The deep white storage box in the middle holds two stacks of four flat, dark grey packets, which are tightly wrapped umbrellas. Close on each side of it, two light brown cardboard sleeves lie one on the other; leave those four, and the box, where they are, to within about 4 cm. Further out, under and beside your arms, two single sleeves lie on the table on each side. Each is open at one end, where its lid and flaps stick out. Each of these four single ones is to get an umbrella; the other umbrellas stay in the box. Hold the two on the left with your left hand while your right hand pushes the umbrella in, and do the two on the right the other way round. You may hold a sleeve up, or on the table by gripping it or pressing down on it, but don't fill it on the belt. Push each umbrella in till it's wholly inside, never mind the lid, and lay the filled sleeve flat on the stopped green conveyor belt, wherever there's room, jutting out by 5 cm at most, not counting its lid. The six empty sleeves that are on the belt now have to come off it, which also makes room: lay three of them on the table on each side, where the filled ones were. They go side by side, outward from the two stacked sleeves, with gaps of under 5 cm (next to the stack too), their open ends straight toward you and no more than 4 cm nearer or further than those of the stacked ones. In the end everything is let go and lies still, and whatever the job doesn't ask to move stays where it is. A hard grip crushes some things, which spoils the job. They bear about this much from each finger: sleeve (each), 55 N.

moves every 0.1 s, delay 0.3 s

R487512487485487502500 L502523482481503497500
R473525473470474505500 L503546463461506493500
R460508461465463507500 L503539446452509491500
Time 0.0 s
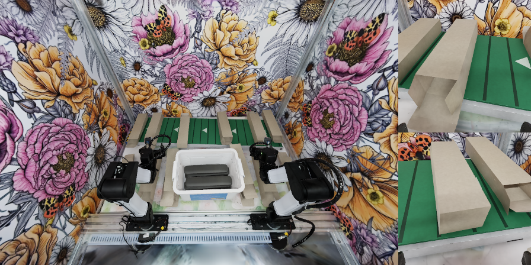C548 R596694391527530591596493474095 L428690396485525596599500515095

R450491455464456508500 L504529437449510489500
R440475453466453506500 L506514435450512488500
R435469449468452503500 L508507433451513489500
R434473446467452499492 L507504438454514490500
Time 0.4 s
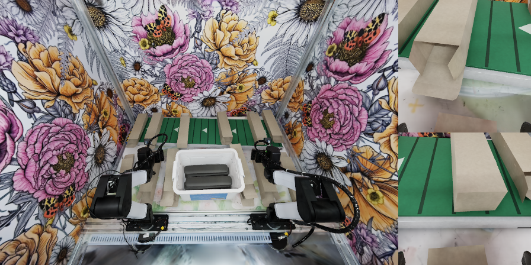C548 R590690385503550587600494500095 L427695386492553584599498511095

R434476444467453495492 L507502443457514491500
R436478445470453491484 L504498463469511495500
R439480445472454488484 L501493482480509498500
R446487446475456483484 L501495489489506499500
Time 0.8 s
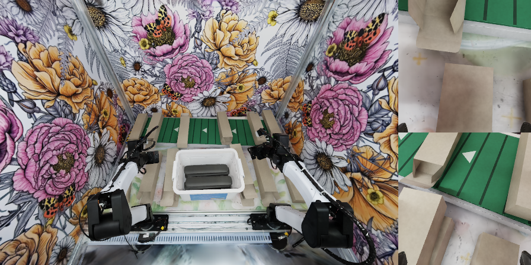C548 R572673377470567568590497543088 L425691374504581558600492504095

R452490449479457479491 L500497492494504500500
R455498452482457477500 L501499493496502499500
R458503455485458475500 L501498495497502499500
R460509459488459475500 L501497497
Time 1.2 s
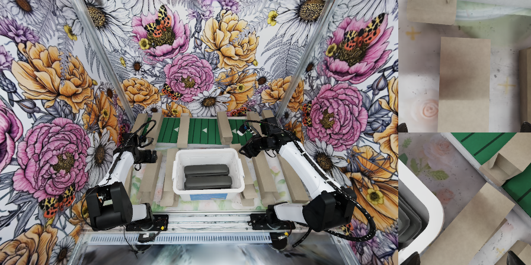C548 R554665368457581539565498576069 L425690371508589545600491499095

R462511463491461476500 L500496499
R469510473493469481500 L500496500
R475509483495477487500 L500497501
R490505489496487492500
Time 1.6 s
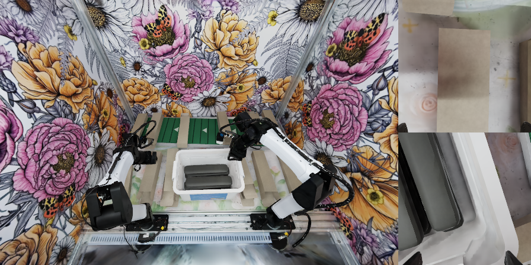C548 R535664358465593511524497597067 L426690369509590543600491499095

R500502492497494495500
R506499493498497496500
R505498494498498497500
R505498494498498497500
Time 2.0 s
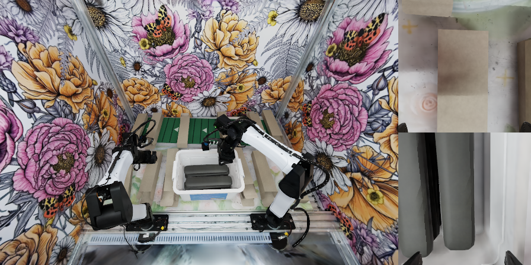C548 R525667354474597502500498600067 L426689369510590542599490498095

R504498494498499498500
R504499495
R503500497
R501500498
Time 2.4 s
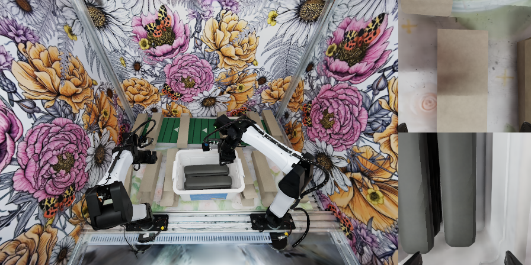C548 R526667354476597501499499600067 L426689369510590542599490498095

hold
hold
hold
hold
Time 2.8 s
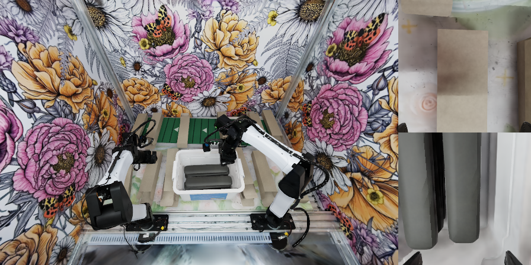C548 R527667353477597500499500600067 L426689369510590542599490498095

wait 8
R492507504502499505500 L500508504502500501500
R483514507504499509500 L500516508504500501500
R481527505503499510500 L501527507504500501500
R482531502503499511500 L503538503
R485531499502499510500 L504540501
R488529498502499509500 L504537501
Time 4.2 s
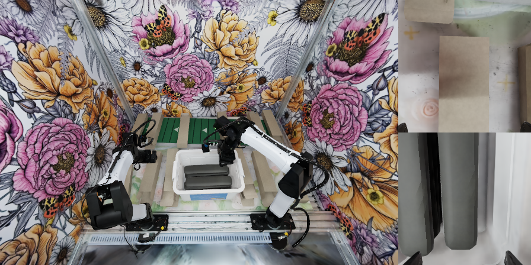C548 R525673354475597500499500600067 L425691371509589545600491497095

R492527499502500506500 L504534500
R496527498501500504500 L505533498501499500500
R498521496501500503500 L505529496499499500500
R499518495500500502500 L506526495498500500500
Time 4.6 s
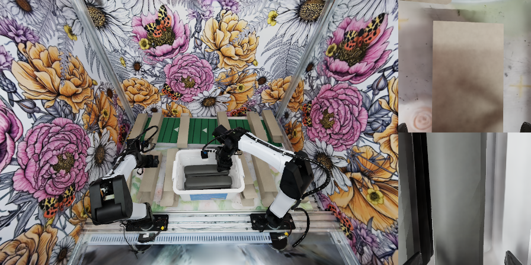C548 R524684354473596499498500600067 L425702370510589544600491497095

R500510495 L505518495
R500504495 L504513494
R499500495499500502494 L503508495499500500494
R499498495499500502494 L503506495499500500494
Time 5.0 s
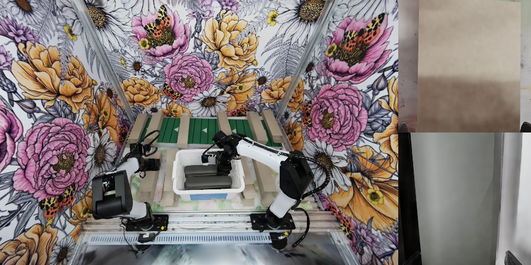C548 R524693353473596499498501600067 L426710370510589544599490498095

R499497495 L503506494498500500489
R499497495 L504506494498500500492
R499497495 L503506494
R499497495 L503506494
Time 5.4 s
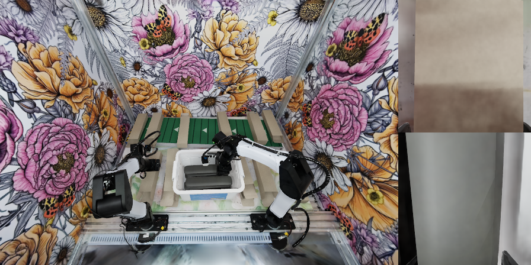C548 R524693353473596499498500600061 L426710370510589544599490497086

R499497495499500502492 L503506494498500500494
R499497495499500502492 L503506494498500500494
R500498496500500502484 L503506494498500500487
R500499496500500501484 L503506495498500500487
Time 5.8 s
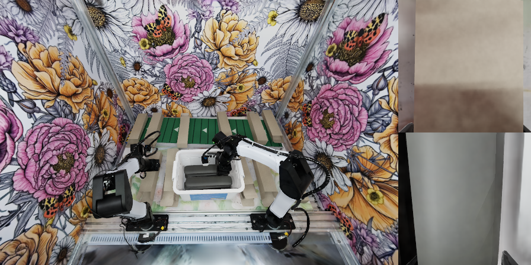C548 R524693353472596499498501600058 L426710370510589544599490497080

R500500497500500500484 L501504497499499500487
R499500499500500500484 L500503497499499501487
R500500500500500500492 L500503497499499500494
R500500500500500500492 L500503497499499500494
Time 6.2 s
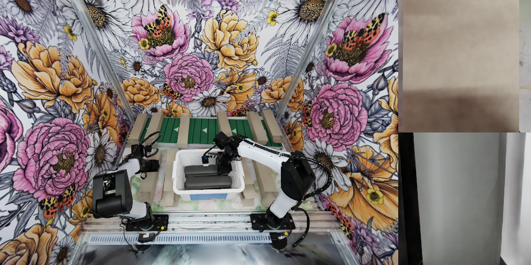C548 R524693352471596499498501600046 L427711369511589544599489497067

R504489496498500499492 L501492490496499500494
R507478492496500497490 L502482483492499499504
R508463491496500497490 L502464481491498499500
R507452493497500497490 L501449485493498499500
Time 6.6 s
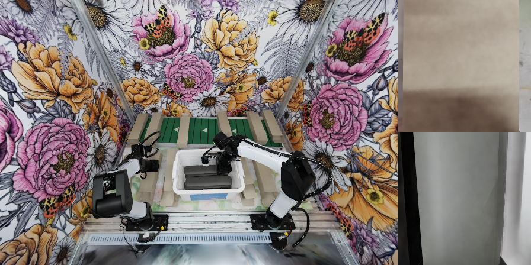C548 R524693352471596499498501600046 L427711369511589543599490497067

R503446497499501499490 L494440494496491501500
R502446499499502499490 L489440496496485502500
R497451500501507499490 L483448499493474501500
R494458501502511499490 L479454501491467501500
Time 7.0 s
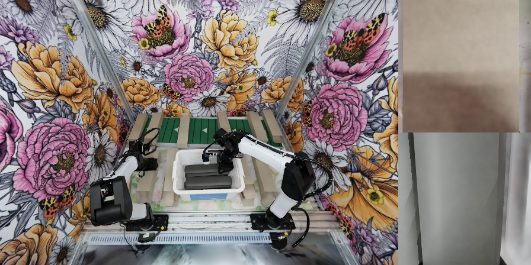C548 R525681350473596496498504600046 L427698367509591540599490501067

R489471499503518499490 L475458503491460500500
R485479500504525500490 L473461502491457499500
R485489498503530500490 L473461502492455499500
R485491497503532500490 L474459502494454500500
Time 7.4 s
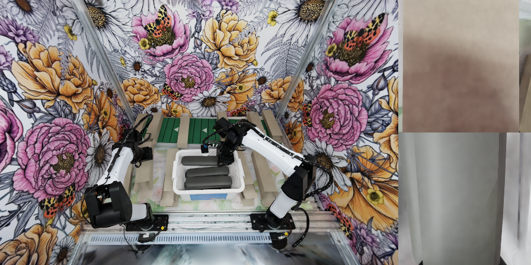C548 R522666350470596500505501600046 L422682370498593538596491528067

R484488499504532502490 L476461503497454502500
R483486501505531502490 L479464502499454503500
R485486503505525503490 L482469501501454505500
R487487505505519503490 L483473501503454507500
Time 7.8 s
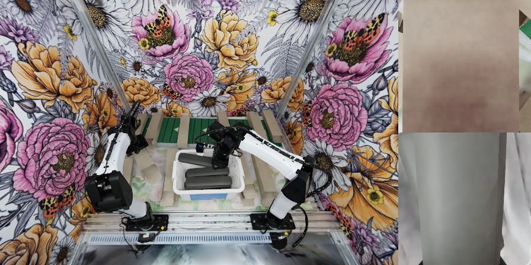C548 R518665345474596505526502596046 L415671375485594531579492561067

R492490508505513502490 L487478499504457510500
R495492510505508502490 L491482498504460513500
R496492512505505502490 L498486499503469512500
R496492512505503502490 L503489501503478511500
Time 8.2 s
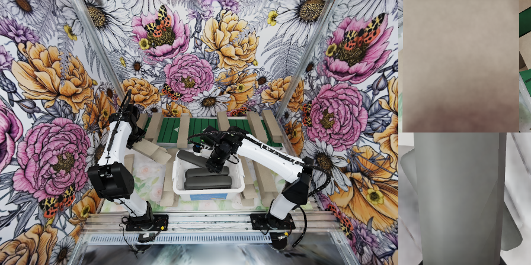C548 R514664341476597509546503589046 L411661380468592524543491590067

R496492512505503502490 L505493499501488507500
R496492512505502502490 L506494498500495504500
R496493511505502502490 L501494496499498503500
R497497508504501501490 L498493496499499503500
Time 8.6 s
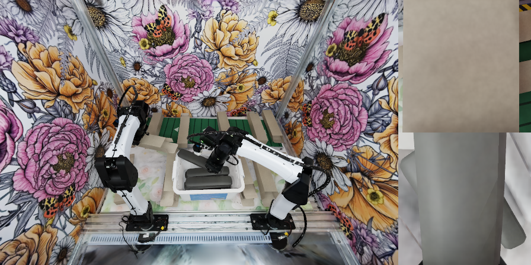C548 R513664341476597510549503587046 L415660383456588519522490597067

R497499505 L496494496499499503500
R498500503 L495494496499499503500
R499501502 L495494496498499503500
R499501501 L495494496498499503500
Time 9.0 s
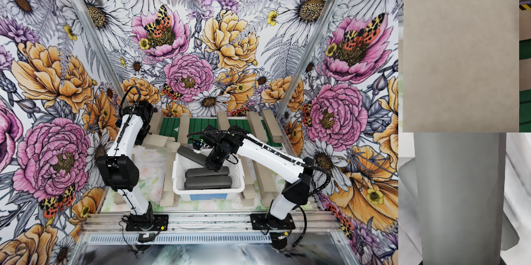C548 R513662343475596514550500587046 L416660383456588520521489597067

L496494497499500503500
L497497497
L498499498
hold
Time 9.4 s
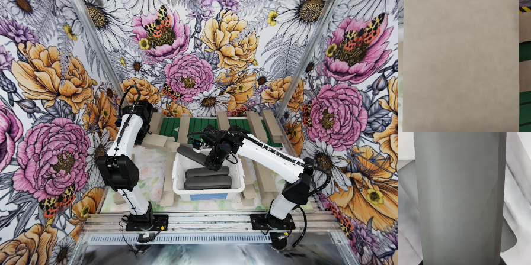C548 R513662343474595515550500587046 L416659382455587519521489597067

hold
hold
hold
R501501499499501500490 L508500501500503500500
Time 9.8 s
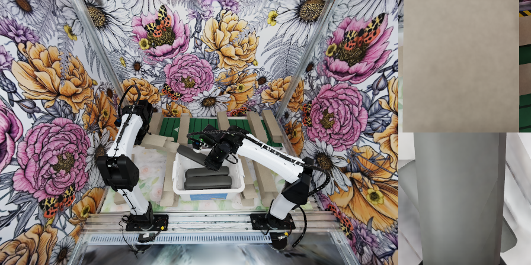C548 R512662343475596515550500587046 L415659382454587518521491597067

R502501498498502499490 L515500503500505500500
R502501498498503499490 L524500504500508500500
R502501498498502499490 L527500504500509500500
R503501498 L527500503500509500500
R503500498 L527500502500509499500
R502500498 L527500501500509499500
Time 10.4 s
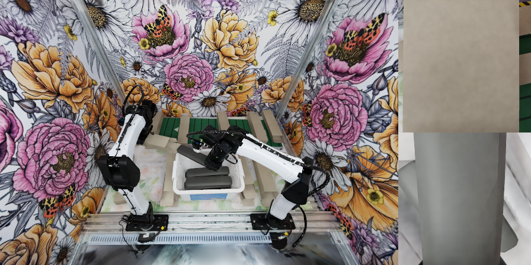C548 R512663343475596515552500586046 L422659383455587522528491596067

R502500498 L528500501500509499500
R502499499 L528500500500509499500
L529500499500509499500
L527500498500509499500
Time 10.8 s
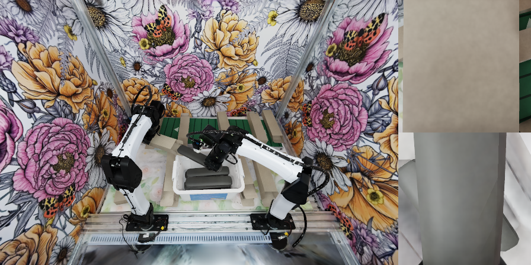C548 R513663343476596514552500585046 L430659384457587526537491592067

L527500498500509499500
L520500498500507499500
L515500498500505499500
L507500499
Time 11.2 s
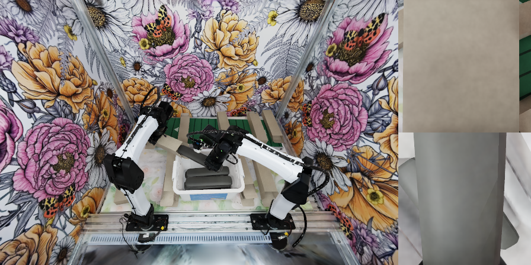C548 R513662343476596514552500585046 L440659384460587530546491588067

L504500499
L502500499
L502500499
hold
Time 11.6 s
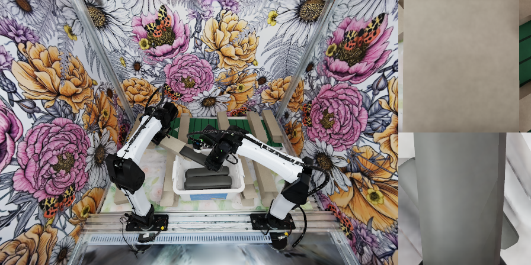C548 R513662343476596514552500585046 L443659384461586532550491586067

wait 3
R492500504 L502503500499501498500
R485501509502500500490 L503507500499501496500
R477504514 L502510501499501495500
R475508516501500499490 L501513500499501495500
R473509517501499498490 L501512501500501495500
R472509517 L499510502500500495500
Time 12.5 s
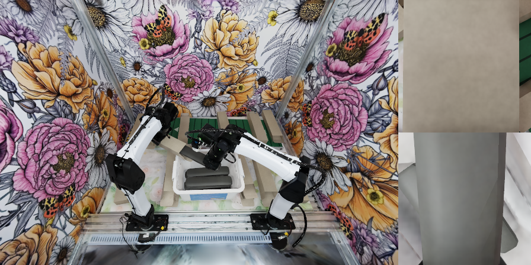C548 R510662345476596514552500585046 L444659383462587531550491586067

R472509516501499498490 L497510503500500495500
R474509516501499497490 L497511503500500495500
R475510515500499496490 L497511502500499495500
R477510514500499496490 L498510501500499495500
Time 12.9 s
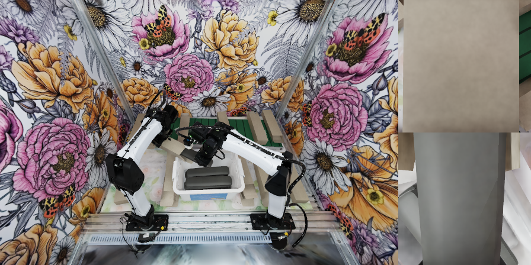C548 R501665351476596514552500586046 L444664383465589530551492585067

R480509511500499496490 L497508501500499496500
R483507509500499497490 L496506500
R488504506500499498490 L496502501
R489503506501499500490 L497500501501499499500
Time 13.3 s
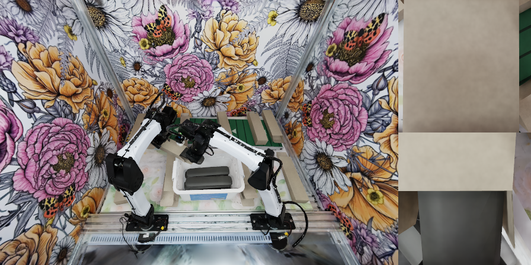C548 R491667357477596515551499586046 L444667383468590528551492586067

R491503503501499501528
R494503502501499501528
R494503502501499501519
R496505501
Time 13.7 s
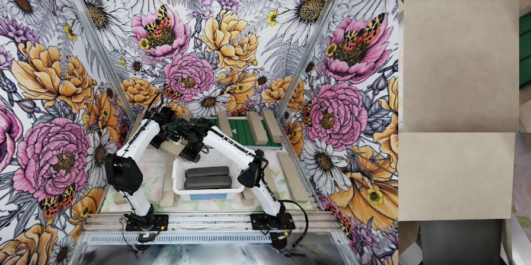C548 R488668359478597514551499586054 L442668384468590528550491586067

R484490508509499515500
R472476515518499531500
R482465508524498542500 L502504499498501496500
R492448502527498549500 L504508499496501493500
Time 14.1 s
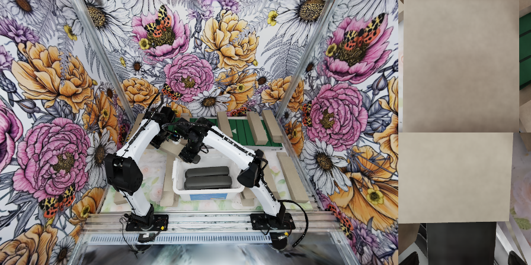C548 R487668360477596516552498586073 L442668384468590528550491586067

R506441495528498550500 L504511499495501490500
R511440491528498550500 L501513500494501490500
R518455488526498545500 L499514501494500490500
R523468486523499541500 L499513503495500491500
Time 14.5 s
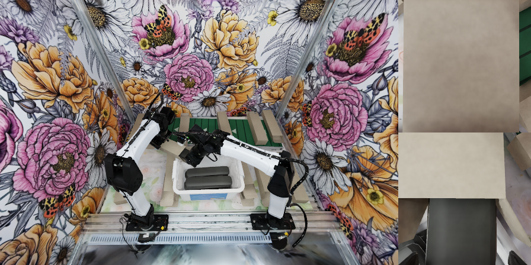C548 R490664356447578532550499586073 L444669383473592527551490586067

R523489487516500529492 L500511504496500493500
R523503487510500519492 L499509504497499496500
R512500493506500511484 L499508504498499498500
R505498497503500507484 L498507504
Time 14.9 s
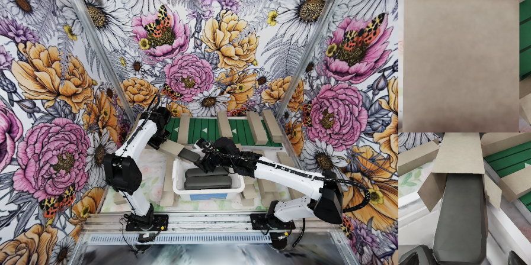C548 R499659351425550544550499587071 L443671382480595523550490586067

R500494500502500505484 L498506504
R501497500501500504484 L498506504
R502500499500500503484 L498506505
R502501499500500502484 L497506505
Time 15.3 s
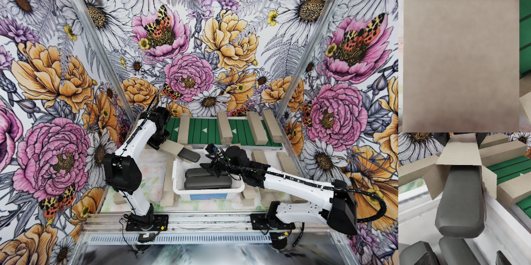C548 R504660348421539547550498587050 L443672382482596522550489586067

R502502499499500502484 L498505504
R502501499500500501484 L499502503
R501500500500500501486 L500500502
R500500500500500500488 L500500502
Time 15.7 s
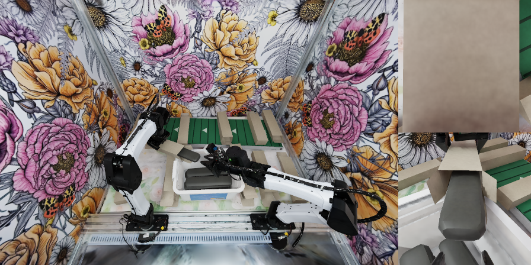C548 R504660348420537547550499587023 L443673383482596521549490587067

R500500500500500500491 L500500502
R500501500500500500495 L500500502
hold
L500500502
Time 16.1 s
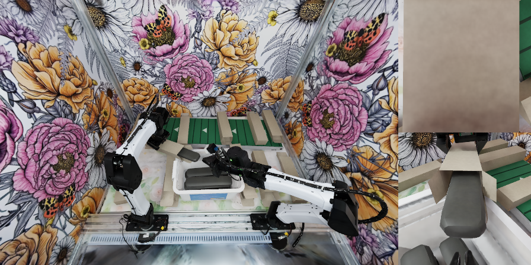C548 R504659348419536547550500587002 L443673383483596520549490587067

hold
hold
hold
R497499502499501500500
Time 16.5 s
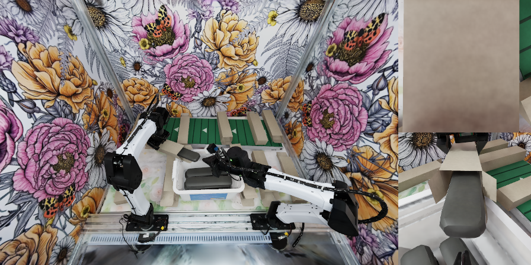C548 R504659348419536547550500587000 L443673383483596520549490587067

R493497504499502501500
R489497507
R485496509
R482494512
R479491513
R475493515501501501500 L501499501
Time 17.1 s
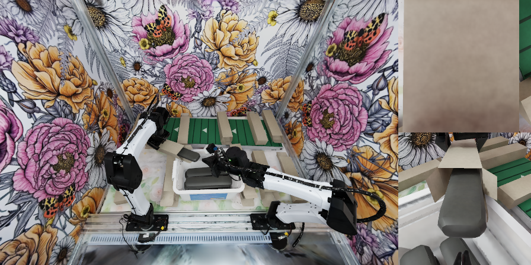C548 R502662349420538546551501586000 L443673383483596520549491587067

R472496516501501499500 L502499501500501500500
R468498518500501497500 L504499500
R467502518499501496500 L505500499
R466502518498501496500 L505500498500502500500
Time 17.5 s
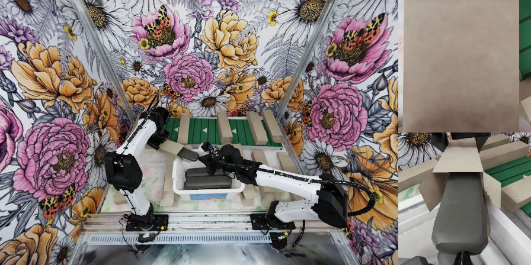C548 R496662353420539546551502586000 L443673383483596520549490587067

R467505518498501495500 L507499497
R469507516498501495500 L508499497
R471507515498501495500 L509500496500503500500
R475506513498501496500 L510500496500503500500
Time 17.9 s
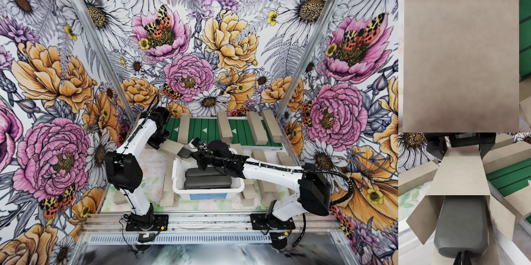C548 R486663359422542546551502586000 L443673384482596521549490587067

R477505512498501496500 L511500495499503499500
R481505509499501497500 L509500494499503499500
R484506506499500497500 L509501494498503499500
R490508503499500496500 L509501494498503499500
